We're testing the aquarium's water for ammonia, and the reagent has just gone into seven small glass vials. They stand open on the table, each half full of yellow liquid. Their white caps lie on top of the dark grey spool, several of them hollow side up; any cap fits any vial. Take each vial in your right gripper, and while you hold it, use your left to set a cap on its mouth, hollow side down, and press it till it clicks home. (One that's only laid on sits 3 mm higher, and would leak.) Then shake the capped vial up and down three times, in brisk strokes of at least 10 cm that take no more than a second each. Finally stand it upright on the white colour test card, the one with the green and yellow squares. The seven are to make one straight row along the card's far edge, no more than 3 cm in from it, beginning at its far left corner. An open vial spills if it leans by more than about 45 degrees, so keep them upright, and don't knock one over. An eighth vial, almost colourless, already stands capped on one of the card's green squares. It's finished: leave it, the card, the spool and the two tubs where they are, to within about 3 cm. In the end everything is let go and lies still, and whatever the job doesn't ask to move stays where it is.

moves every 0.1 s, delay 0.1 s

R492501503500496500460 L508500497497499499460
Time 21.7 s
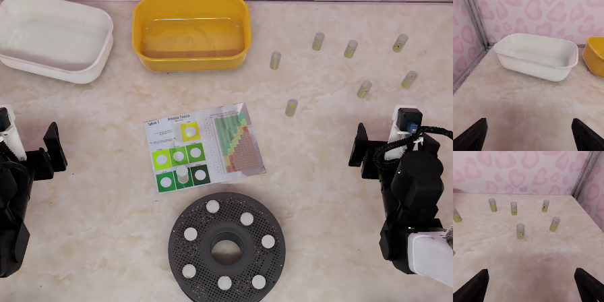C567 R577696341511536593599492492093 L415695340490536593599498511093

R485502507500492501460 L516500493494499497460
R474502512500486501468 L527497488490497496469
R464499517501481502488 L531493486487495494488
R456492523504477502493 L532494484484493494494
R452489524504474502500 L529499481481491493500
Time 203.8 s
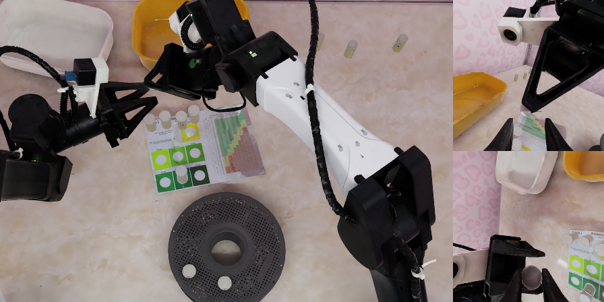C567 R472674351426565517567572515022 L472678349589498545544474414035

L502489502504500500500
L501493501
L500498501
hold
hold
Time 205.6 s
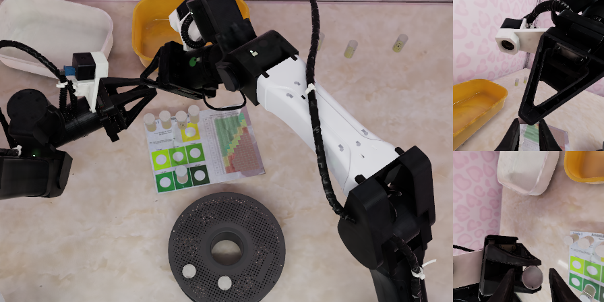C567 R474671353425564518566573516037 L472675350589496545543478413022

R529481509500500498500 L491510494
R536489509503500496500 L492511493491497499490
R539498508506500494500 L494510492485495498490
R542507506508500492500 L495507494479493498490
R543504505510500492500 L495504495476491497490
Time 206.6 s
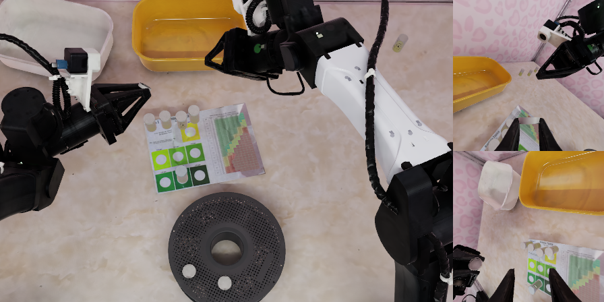C567 R502676363434569531575561524037 L469675348581512558555447435022

R541498514518502493500 L498518490467489497490
R541497515518502493500 L498517490466489497490
R541495516518502493500 L498515491467489497490
R541494517519501493500 L498511493468489496490
R541496516518501493500 L498508494470489496490
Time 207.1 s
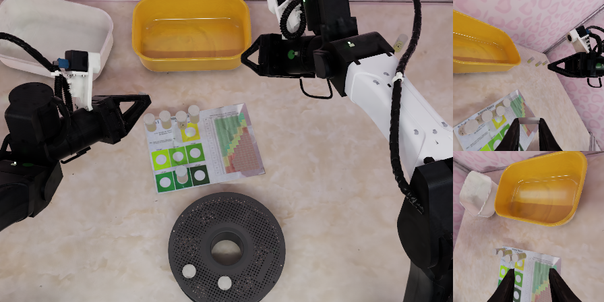C567 R518682369440568542580551531037 L469678345574531560559427466022

R540497515518502493500 L498507493470489496490
R539497515518502492500 L499507491470489497490
R539496515518502492500 L499506490470489497490
R539495516518502492500 L500506489470489497490
R540495517518502492500 L499506489469489496490
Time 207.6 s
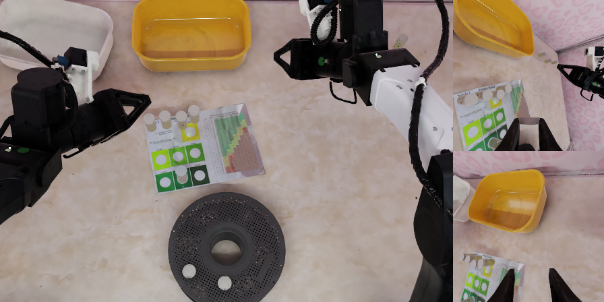C567 R534688375447566554585539536037 L469679344567548556559419499022

R540496516518502492500 L499507488469489496490
R539498516518502492500 L499507487469489496490
R539501516517502492500 L500509486468490497490
R538504516517501492500 L500512486468490497490
R538508517516501492500 L500515486467490497490
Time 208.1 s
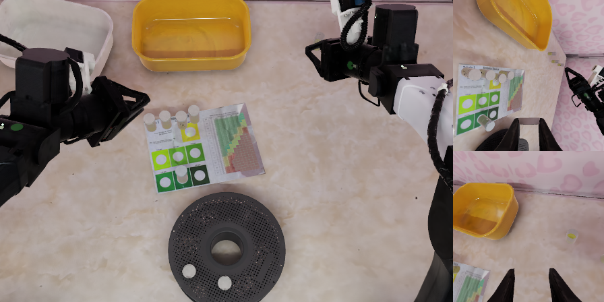C567 R550690382454558567588525539037 L469675343563561548553421530022

R537515516515501492500 L500519484465489497490
R535521515513501493500 L500518483465489497490
R533522514512501493500 L500516483465489497490
R529518513512500494500 L500515483467490497490
R520511509510500495500 L500515484473492498490
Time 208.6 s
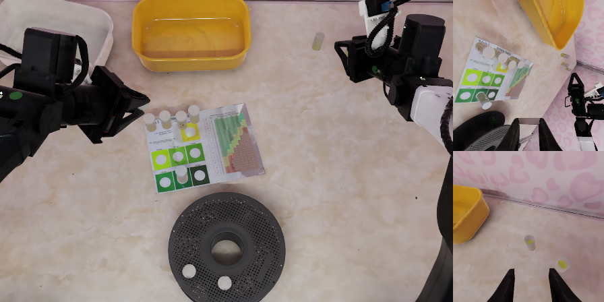C567 R566698389462551577591510539037 L469677342560573534544435562022

R515510507509500496500 L501515482472492497490
R512509506508500497500 L501514482472492497490
R510510504506499498500 L502511485475493497490
R508512502504499498500 L502511484473493496490
R509511501503500498500 L502511482471492495490
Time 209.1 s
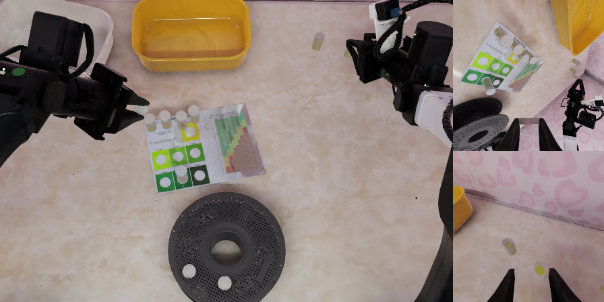C567 R571700392463545581592503540037 L469677340558578523537450578022

R506508501503500499500 L502510484474494496490
R504509500503500499500 L502511481472493496490
R503509501 L501510480470491495490
R501511500 L501509480466490495490
R500512500 L500509479464489495490
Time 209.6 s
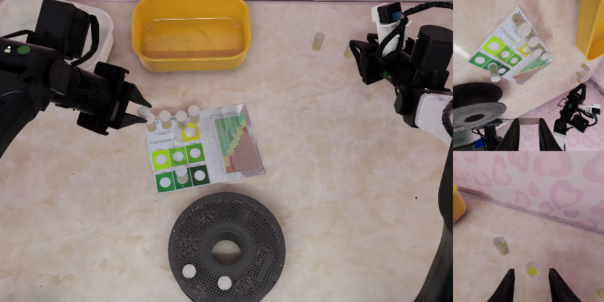C567 R572702393464543582592500540037 L470678339559580511529466590022

R499509499 L500509479465489495490
R500505499 L500509476465489495490
R500503499 L500507478472492496490
R500502499 L501506481478494496490
R499502499 L501506482483496497490
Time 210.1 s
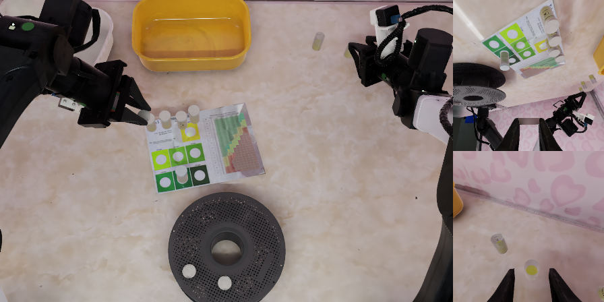C567 R572704393464543582592500540037 L470678337561579497520488597022

R500503498 L501506485486497497490
R500503498 L501506487488498497490
R500504498 L501506487488498497490
R500505497 L500506489489498498490
R500504498 L500505492492499499490
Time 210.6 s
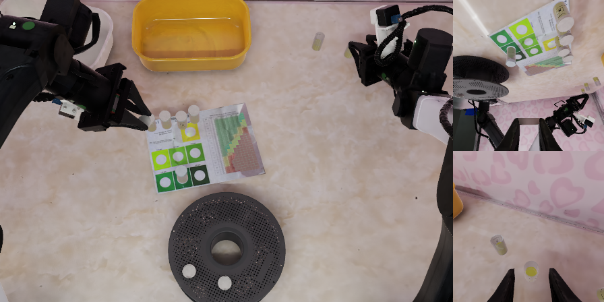C567 R572704393464543583592500540037 L470679335563578493518495598022

R500503498 L500503495495499499490
L500500497
hold
hold
hold
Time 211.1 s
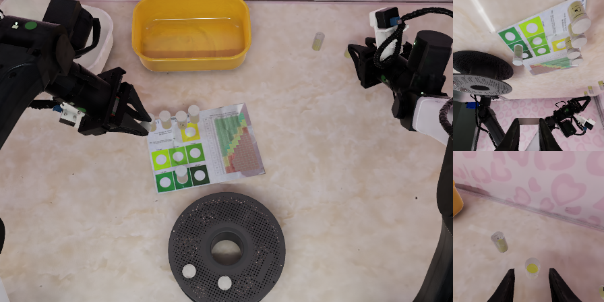C567 R572705393464543582592500540037 L470680333564577490517499599022

hold
R499506503
R498513505
R498519508
R498520511
R497512513
R497502515504501499500
R496496515505500499500
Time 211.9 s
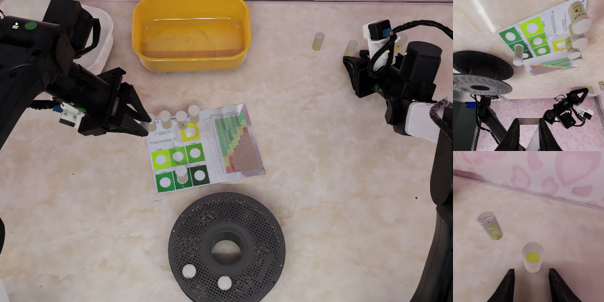C567 R572717393464547581592502540037 L470680333563577489517500599022

R495494515505500499500
R495495513505500499500
R494496511504500499500
R495495509503500500500
R495492509503500500500
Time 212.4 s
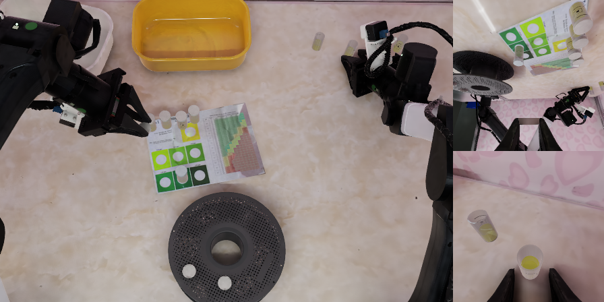C567 R572718395464545582592501540037 L470680333563577489517500599022

R496493508
R496493508
R496493508503500500495
R496493508502500500495
R495493507502500500494
R496494506
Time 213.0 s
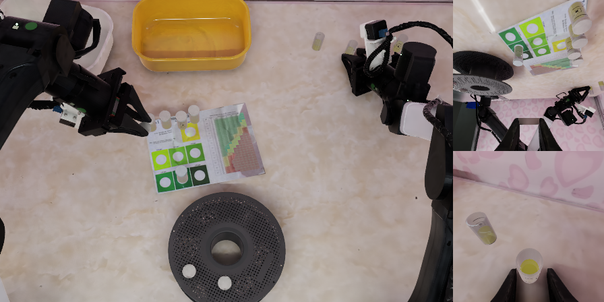C567 R571718396464544582592500540032 L470680333563577490517500599022

R497497503501500500468
R500499502501500500469
R501500501500500500481
R501500501500500500481
R501493500500500500481
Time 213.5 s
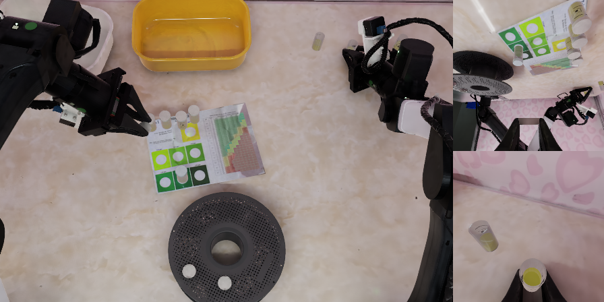C567 R571717397464543583592500540019 L470680333564577490517499599022

R501485500
R494476495500497500490
R488466490500494500490
R478463482500490500490
R469461475502486500490
R463469469502484499490
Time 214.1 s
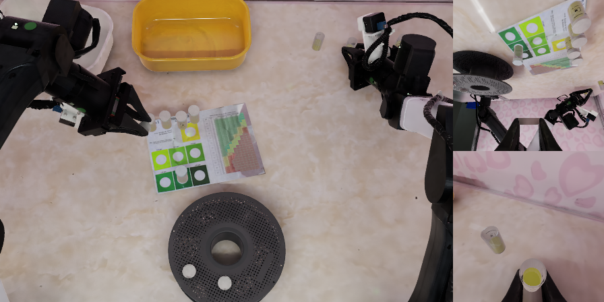C567 R566710394459543580589501545019 L470680333564577490517499599022

R460477466501483499490
R460482465500483499490
R461481466501483499490
R462480466501483499490
R463479466502482500490
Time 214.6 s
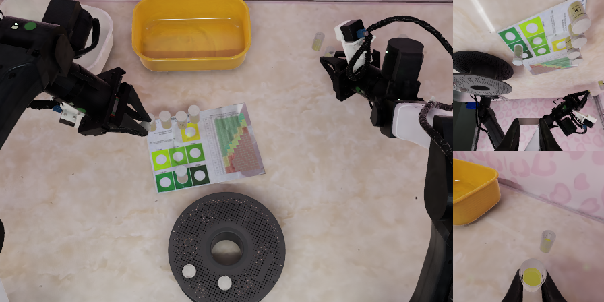C567 R551707384446544571580501560019 L470680333563577490517499599022

R463480465502482500490
R463482464502482500490
R462483463501483500490
R462483463501483500490
R463483462501483500490
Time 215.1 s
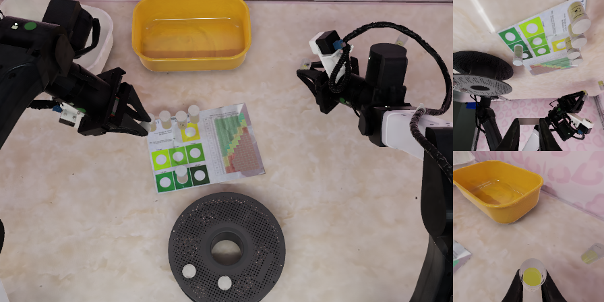C567 R539704375435544562569501572019 L470680333563577490517499599022

R464484462501483500490
R465485461501483500490
R465486461501483500490
R465486461500483500490
R466486461500483500490
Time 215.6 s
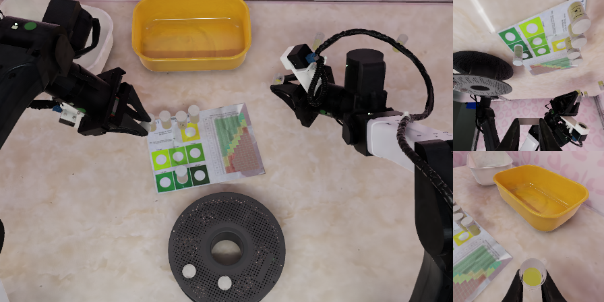C567 R525701365425544550555500583019 L470680333563577490517499599022

R466486460500483500490 L508501502
R467487459500483500490 L515501504
R467488459500483500490 L526501507
R467488459500483501490 L536502510
R469488460499483501490 L540503514
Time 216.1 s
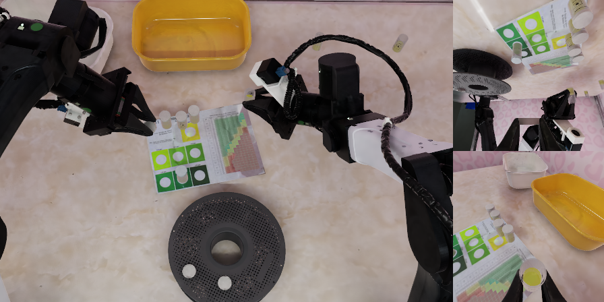C567 R511698354418544536540499592019 L475679333563577490518498598022

R473488462499484501490 L536508516
R481489468499487501490 L526510514
R485487473500489501490 L520509512
R487486476500491501490 L518507511
R489485479501491501490 L517507510
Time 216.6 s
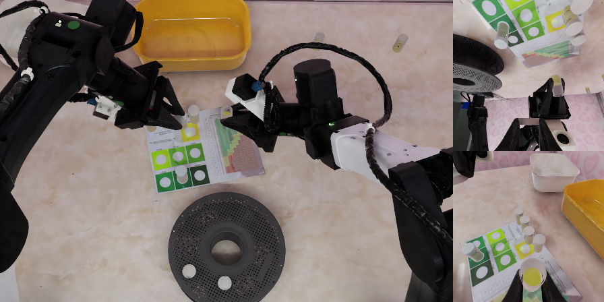C567 R501698346414545524527500596019 L485679336564577491517498598022

R490484480501492501490 L516508509
R492484482501492501490 L515509508
R493483484501493502490 L513508508
R493483485501493502490 L513508507
R493482486502493502490 L513508507
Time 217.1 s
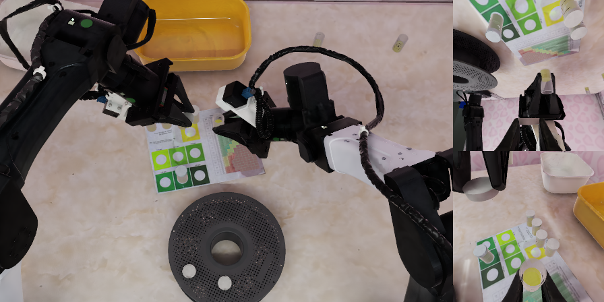C567 R499698343413545520523501597019 L488679337563577490517498599022

R492481486502493502490 L513508507
R492481486502493502490 L513508508
R494482487502494502490 L511508507
R497482489502495503490 L509508506
R499483490502496503490 L507508505
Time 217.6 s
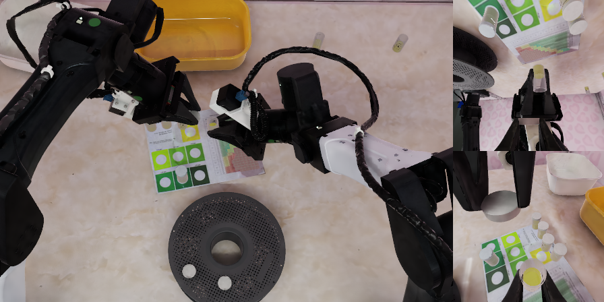C567 R497697341413546518521501598019 L490679338563577490517498599022

R499483491502496503490 L507508505
R499483491502496502490 L507508505
R499483491501496502490 L506507504
R499486491501496502490 L503504502
R500494493500497501490
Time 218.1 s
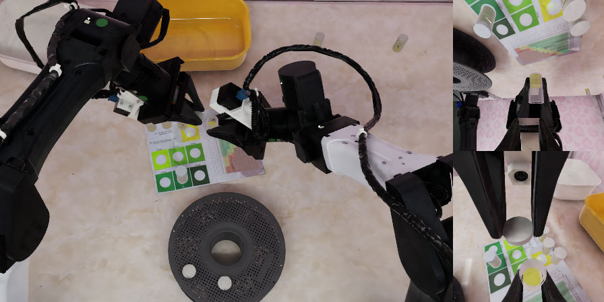C567 R496693340412543517518499598019 L492681339563577489516500599022

R500501495
R500505497
R501504498
R500504499
R500503500
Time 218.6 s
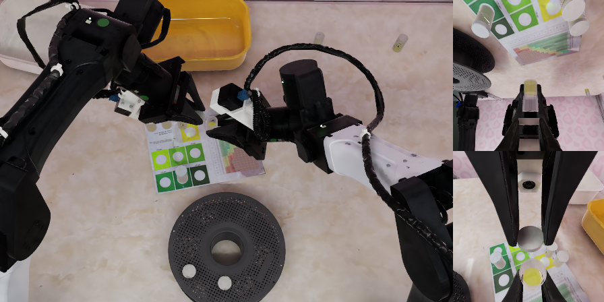C567 R496692339411543515517499599019 L492681339563577490516500599022

R500503500
R501503500
R501503500
R501503500
R500503500
R501503500
R501502500
R500502500
R500502501
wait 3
R498501499 L503500498501502500490
R497501498 L505500496
R496501498500499500490 L506500496500503500490
R496500498 L508501494500503500490
R496500499 L508502494500503500490
R496500499 L507505494499503500490
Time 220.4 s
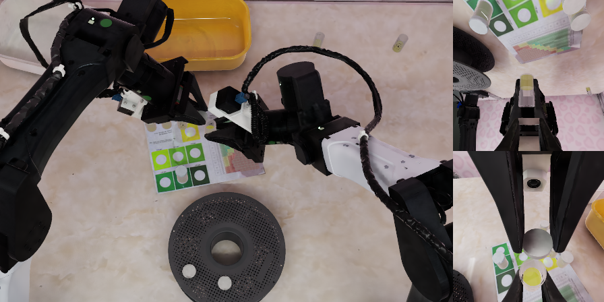C567 R495693337411543514515500599019 L494681338563577489518499598022

R496500499500499500490 L506506494
R497500499 L505507495
R498500500 L504507496
L503507496
L502507496
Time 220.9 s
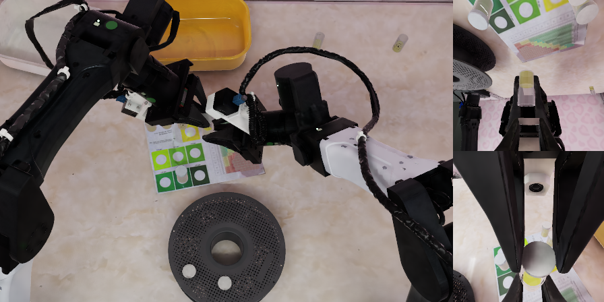C567 R495693337411543513515500599019 L495681338563577489519499598022

L502507497
L502508496
L502507496
L501507496
L501505498
L500504499
L500503499
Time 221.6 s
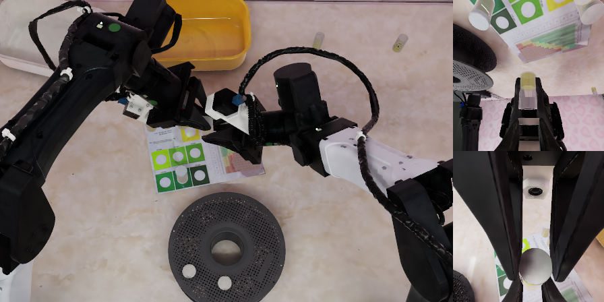C567 R494693337411543513514500599019 L496682337563577488520499598022

L500503500
L500502500
hold
hold
hold
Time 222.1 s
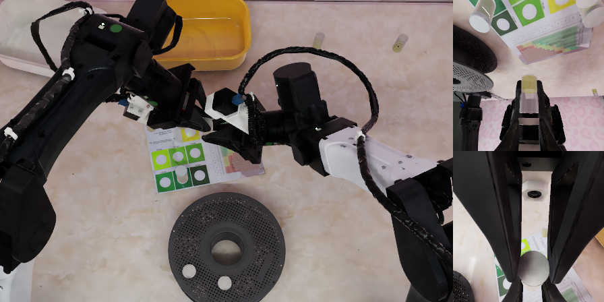C567 R494693337411543513514500599019 L496683337562577487520500598022

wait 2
L501501500499501500490
L501503500
R499499500 L501505501499500501490
R499498500 L500504501499500501490
R500496500501500501490 L500504501
R499494500 L500505501499500501490
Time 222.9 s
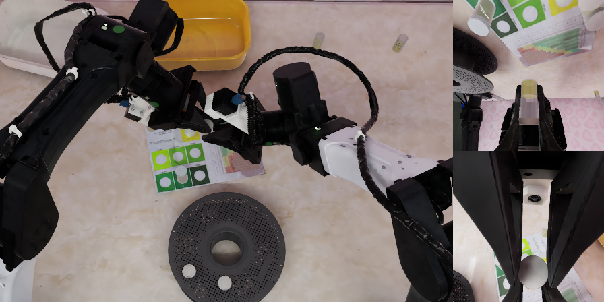C567 R494693337411544513515500599019 L496685337562577486521502598022

R498490501503499502490 L499507501499500502490
R498487502504499503490 L499508501
R497486502505499503490 L498508501498500503490
R496482503506498504490 L497509501498499504490
R496479503507498505490 L496511501498499504490
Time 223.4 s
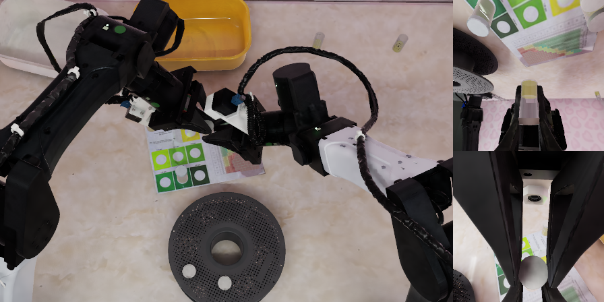C567 R495694337412545513515501599019 L496685337562577485521503598022

R495477503507498506490 L496511500498499504490
R494474503508497506490 L495513500498499505490
R494471504509497507490 L494515500498499506490
R493470504510497507490 L494515500498499506490
R493468504510496508490 L493517500498499507490
R492465505511496509490 L492519499497499507490
R492464505512496509490 L492520499497499508490
R491461505513496509490 L491521499497499508490
R491458506514495510490 L490522499497499509490
R491457506514495510490 L490523499497499509490
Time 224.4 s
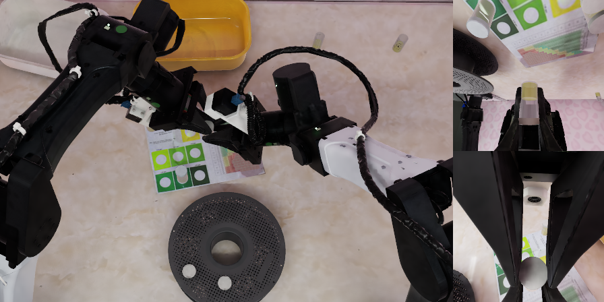C567 R495694337412545513515501599019 L496686337562577484521503598022

R490454506515495511490 L489525498496499510490
R490451506516495512490 L489526498496498510490
R489450506516494512490 L489527498496498510490
R489447506517494512490 L488529498495498511490
R488444507518494513490 L487530497495498512490
R488443507518494513490 L487531497495498512490
R488440507519493514490 L486533497495498512490
R487437507520493515490 L485535496494498513490
R487436507521493515490 L484536496494498513490
R487433507522492516490 L484537496494498514490
R486431507523492516490 L483539496494498515490
R500500500500500500490 L500500500500500500490
hold
R499498500
R499497500 L499502500
R499498500 L499502500500500501521
R499498501 L499501500500500501521
R499501500 L496500501500499501518
R500504501 L493498502
R500514501 L482496504
R499523501 L473495504
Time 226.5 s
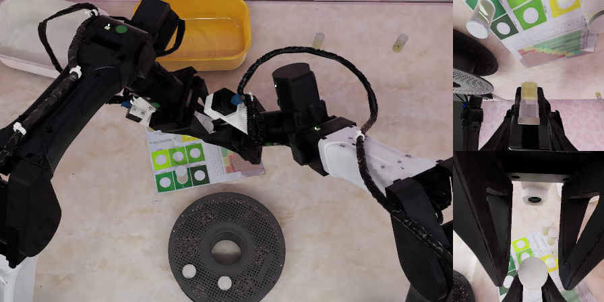C567 R494695337412545513515501599019 L496686337562577484522503598041

R500505500 L470494505502500501500
R502483497 L473492503503501501500
R502464496 L480491500505503501500
R502449496 L485491497509505501500
R501438498503500502490 L489490497513506502500
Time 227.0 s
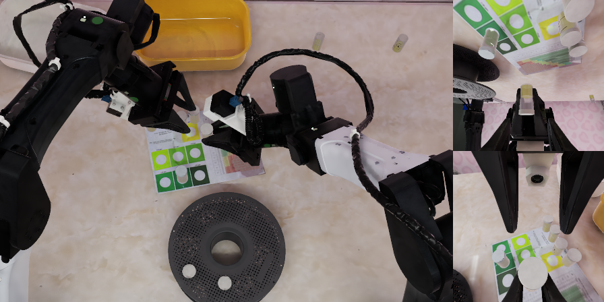C567 R494693338412546513515502599019 L487688339561578485522502598041

R502440497 L491486498517506501500
R503446494 L492480504522507501500
R504451492 L492479506524507500500
R504452491 L493480508524507500500
R504479492 L493483508524507501500
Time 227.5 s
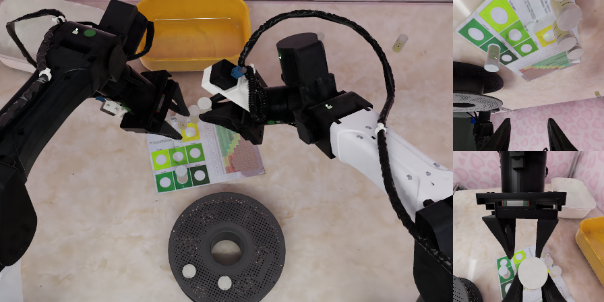C567 R494673339411544514515499599019 L484688337558581493530487594041

R503507492 L493484509524507501500
R503531492 L493484510524507501500
R502543494 L493482510525507501500
R501546498 L493482511526507500500
R499546501 L493481511526507500500
